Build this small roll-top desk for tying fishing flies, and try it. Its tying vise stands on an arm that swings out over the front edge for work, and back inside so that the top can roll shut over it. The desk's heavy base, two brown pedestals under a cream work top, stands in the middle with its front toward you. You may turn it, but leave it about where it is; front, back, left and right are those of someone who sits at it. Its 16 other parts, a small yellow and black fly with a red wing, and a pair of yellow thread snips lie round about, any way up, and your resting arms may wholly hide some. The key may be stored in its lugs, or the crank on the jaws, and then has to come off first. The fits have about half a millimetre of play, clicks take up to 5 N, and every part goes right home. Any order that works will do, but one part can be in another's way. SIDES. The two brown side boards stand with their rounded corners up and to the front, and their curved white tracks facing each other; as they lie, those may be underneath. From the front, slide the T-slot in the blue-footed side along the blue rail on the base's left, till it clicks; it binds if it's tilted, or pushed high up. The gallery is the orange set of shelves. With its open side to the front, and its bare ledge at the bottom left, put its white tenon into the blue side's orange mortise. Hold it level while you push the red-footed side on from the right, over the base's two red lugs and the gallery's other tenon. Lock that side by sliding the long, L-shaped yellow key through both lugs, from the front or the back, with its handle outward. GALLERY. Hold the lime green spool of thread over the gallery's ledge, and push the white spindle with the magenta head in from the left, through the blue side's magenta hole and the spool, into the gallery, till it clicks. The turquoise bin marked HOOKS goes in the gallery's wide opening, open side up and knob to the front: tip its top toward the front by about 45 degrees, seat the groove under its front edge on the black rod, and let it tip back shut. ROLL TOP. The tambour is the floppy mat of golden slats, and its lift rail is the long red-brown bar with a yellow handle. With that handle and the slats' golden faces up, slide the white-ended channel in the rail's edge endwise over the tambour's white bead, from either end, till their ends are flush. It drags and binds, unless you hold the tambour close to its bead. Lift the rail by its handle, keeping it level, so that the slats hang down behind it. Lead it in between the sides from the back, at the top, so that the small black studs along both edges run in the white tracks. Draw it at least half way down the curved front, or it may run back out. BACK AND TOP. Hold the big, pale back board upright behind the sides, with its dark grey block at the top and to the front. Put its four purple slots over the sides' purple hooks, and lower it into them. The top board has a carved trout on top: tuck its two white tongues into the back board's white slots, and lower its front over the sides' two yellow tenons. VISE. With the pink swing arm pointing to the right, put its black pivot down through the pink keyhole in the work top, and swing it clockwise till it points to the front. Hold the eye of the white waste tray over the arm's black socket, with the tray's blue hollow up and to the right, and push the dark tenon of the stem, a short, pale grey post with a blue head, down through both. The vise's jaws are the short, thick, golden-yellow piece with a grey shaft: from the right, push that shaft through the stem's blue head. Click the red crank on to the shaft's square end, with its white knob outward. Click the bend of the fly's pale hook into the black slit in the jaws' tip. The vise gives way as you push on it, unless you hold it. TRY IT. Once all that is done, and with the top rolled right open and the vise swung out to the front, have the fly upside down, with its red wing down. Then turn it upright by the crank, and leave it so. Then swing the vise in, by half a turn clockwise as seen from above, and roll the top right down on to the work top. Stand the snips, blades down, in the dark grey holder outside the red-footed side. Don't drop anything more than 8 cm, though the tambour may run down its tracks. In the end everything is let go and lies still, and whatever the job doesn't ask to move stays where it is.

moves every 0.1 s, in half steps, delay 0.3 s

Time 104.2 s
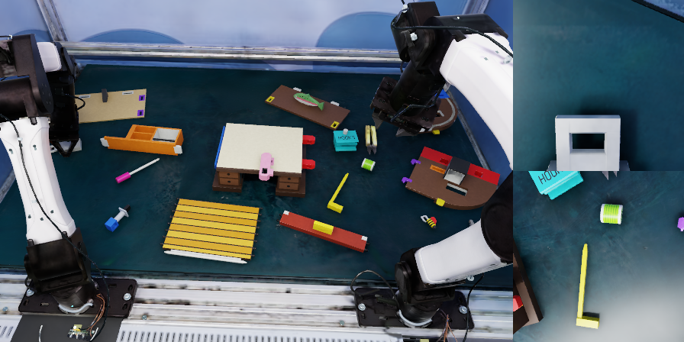C548 R569623388497593536589519459034 L383673420475596489468503595055

L501498499500498500468
L501498499500498500468
L501498499500498500468
hold
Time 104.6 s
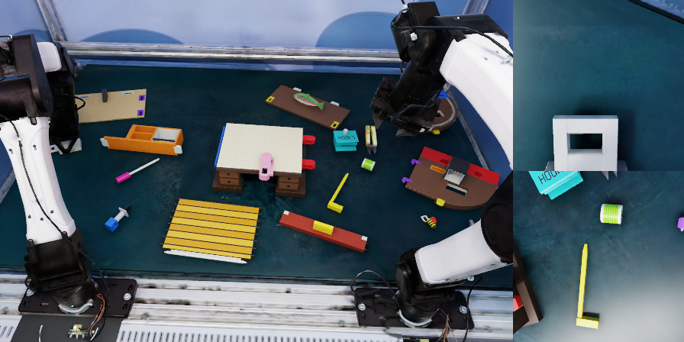C548 R569623388497593536589519459034 L383673421475596489468502595034

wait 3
R490498508502496507520 L501474499
R481498515502492515520 L501452499
R470496521502488521511 L512428514504504504490
R465494527503484527500 L519408536513508509490
R469494523504486522500 L517420535515508508490
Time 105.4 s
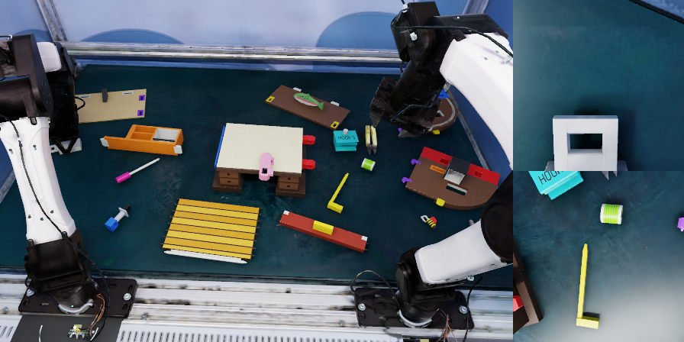C548 R569623388496593536589520459053 L383672420475596487467504594034

R470492521505486521500 L531432549520512513490
R468492520505486521500 L537442563526516518490
R470492521507486522500 L542446576532516521490
R470492524507486522500 L548448587539516522490
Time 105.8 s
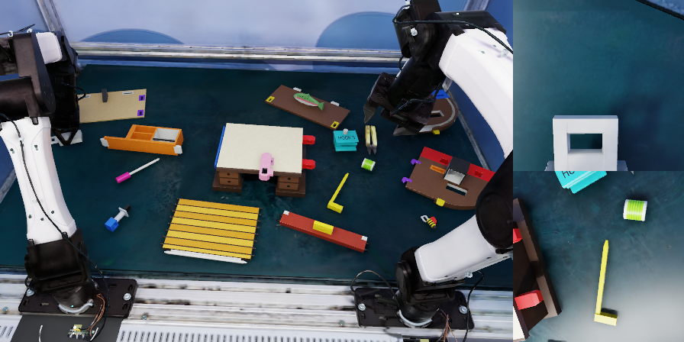C548 R565623391486593535589527463053 L386666423474596491470501595034

R469492523507486522500 L550450588542516522490
R467492524507484522500 L547454583542514522490
R467490524507484522500 L551454584544514520490
R469488526507484525500 L557452584545512519490
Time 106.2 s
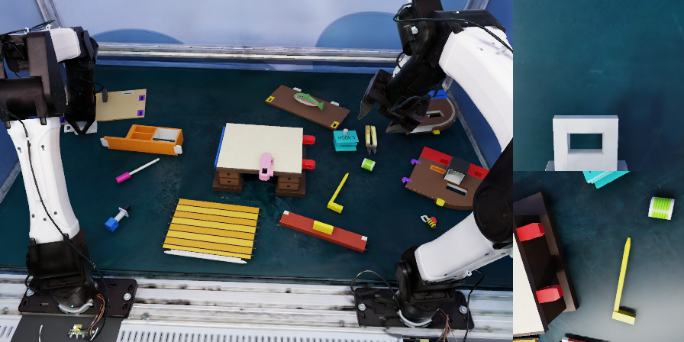C548 R562623393478591535588534466053 L393664431468595502478491597034

R469488523507486525500 L559448583548512519490
R469488523507486525500 L564442582550512516490
R467488521508484524500 L568438577552512514490
R467486524508484524500 L570436577553512513490
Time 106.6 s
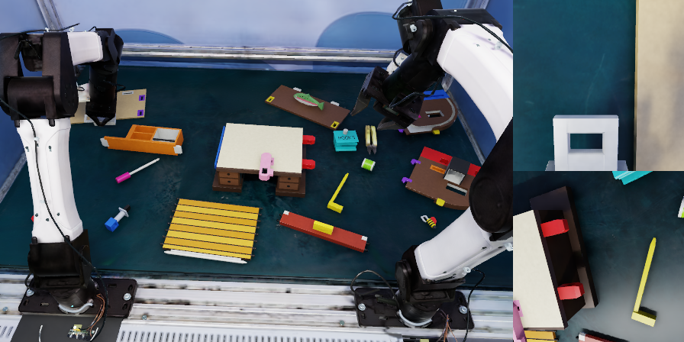C548 R559623395469589534586541471053 L403664441463591517488477597034

R474488520508486518500 L547436564544506511490
R474486520507488519500 L551434560544506508490
R473486518507488519500 L558432558546506506490
R471486520507486522500 L572432557548508506490
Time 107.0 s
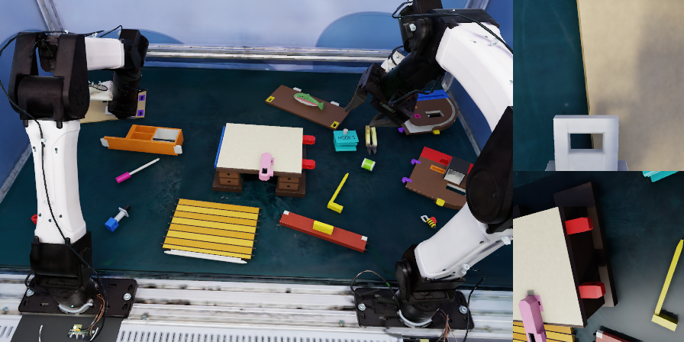C548 R556622398459585532583549475053 L416664449461585535498461592034

R477488517507488519500 L559434551544506505490
R477488517507488519500 L568428548545508503490
R475486518508488521500 L567422545548506500490
R470486521508486524500 L577418546551506500490
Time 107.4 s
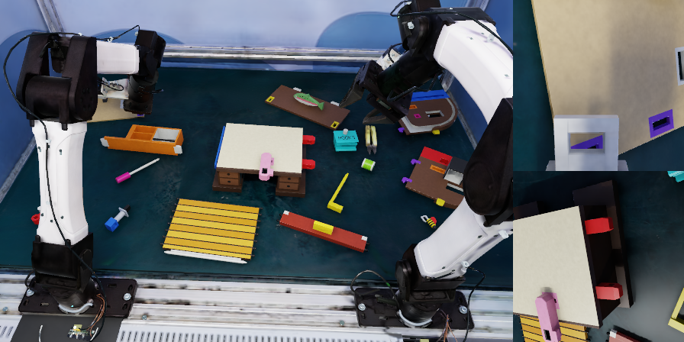C548 R553622399453583531581554478053 L424663453461580545503452588034

R475488518507488519500 L562420542545504501490
R475486518507488519500 L570416536548506498490
R475484518508486521500 L572416530549506496490
R471484520508486524500 L583414527551506495490
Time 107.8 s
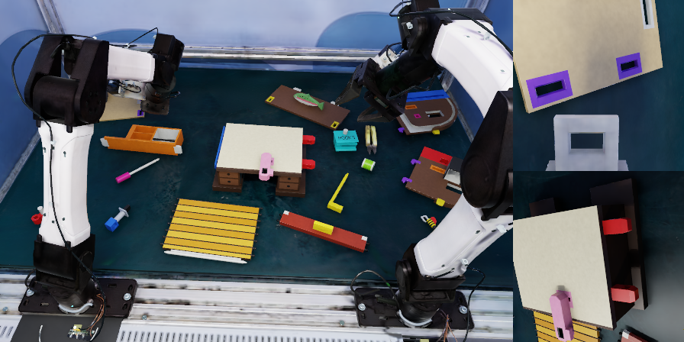C548 R550622402446579529578560481053 L437661457464572559508440579034

R477486517508488521500 L568414529546504493490
R475486515508488521500 L572410525546504491490
R474484517508486521500 L573410518548504489490
R473484518508486524500 L581406511549506488490
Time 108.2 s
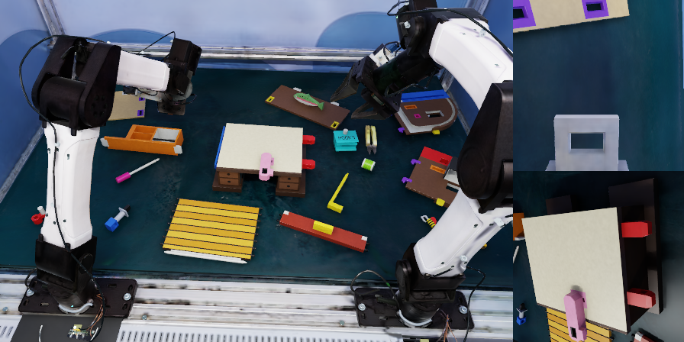C548 R548622403441576528575564483053 L446659458467566568511431572034

R477484517507488519500 L566410514545504489490
R477484514508488521500 L571404508546504485490
R477482517508488521500 L572400503547504483490
R473482518508486524500 L580400495550504480490
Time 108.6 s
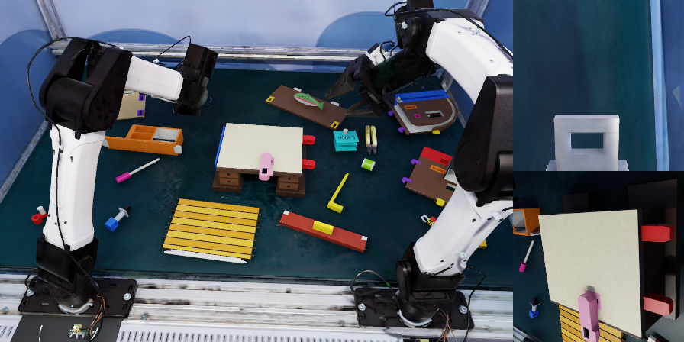C548 R546621405435572526571569486053 L457656458472558577513423563034

R478486515508488521500 L566404498543504482490
R477484514507486522500 L569402492543504479490
R474482514507486522500 L567398488546502476490
R471484517507486525500 L574396481548504473490
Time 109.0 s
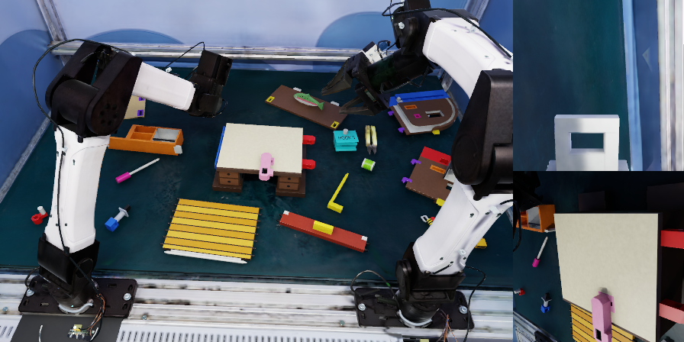C548 R543621407430567524567573489053 L469653457477549584512416552034

R476486511507488522500 L560404484543502477490
R475484510507486522500 L563402478543504474490
R474482511507486522500 L562396473542504471490
R472484516507486525500 L569394463545504468490
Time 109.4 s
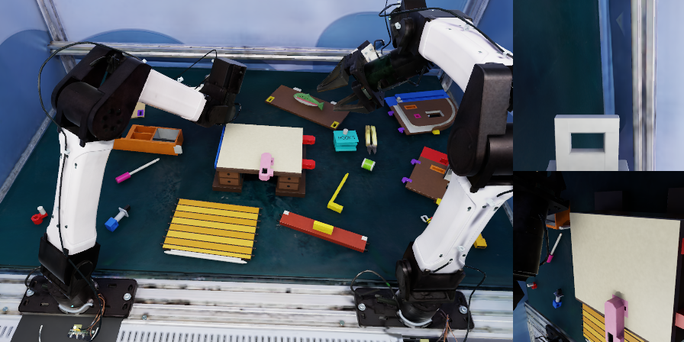C548 R541621409425562522562578492053 L479649453483540590509410542034

R476484511508488521500 L557400470540504471490
R476482508508486521500 L556398465539504468490
R475482510508486521500 L552398461539504465490
R474482511507486522500 L557396449541504461490
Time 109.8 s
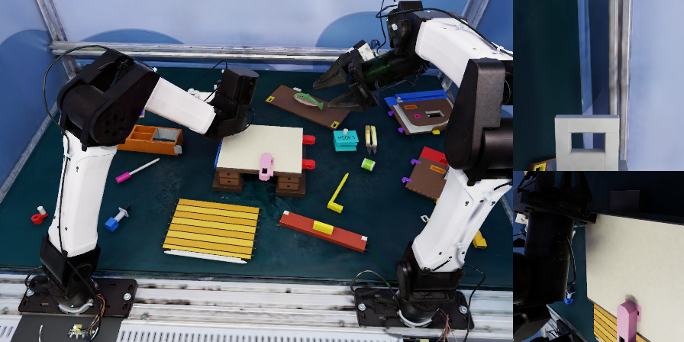C548 R538620411420557519557582494053 L489645448490531595505405531034

R478486507505488521500 L548402459534504466490
R478484507507488519500 L546404452534506463490
R478482507508488521500 L543402447535506459490
R476482508508488521500 L542404438536506457490
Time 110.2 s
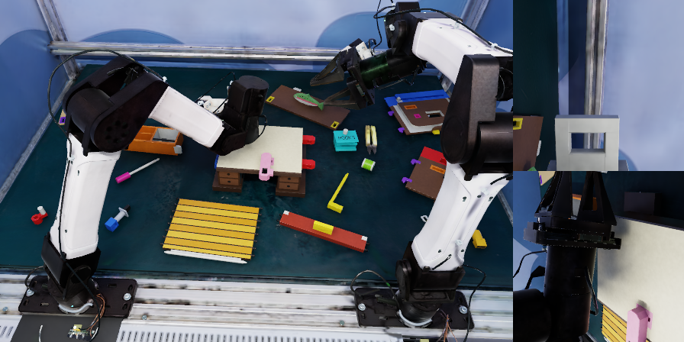C548 R537620413417553518553585496053 L498641442496521598498402521034

R479484505507488519500 L536410451531504463490
R480484504507488517500 L532412453528504463490
R480484504507488517500 L521418459525502463490
R479484502507488517500 L516426458524502465490
